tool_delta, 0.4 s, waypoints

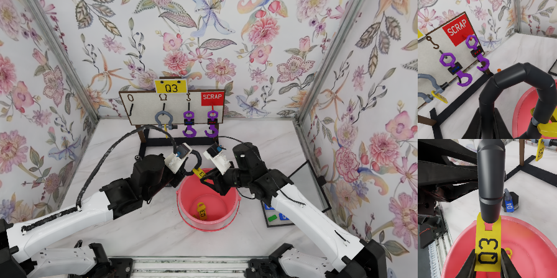R -4 632 359, -79 54 28, 50 32 80, 26. L -81 600 416, 48 33 81, 74 34 -58, 14. Camera 880, 1 77 64, 100 -1 0

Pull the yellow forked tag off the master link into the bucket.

R472501497500489506474 L504480497510501498486
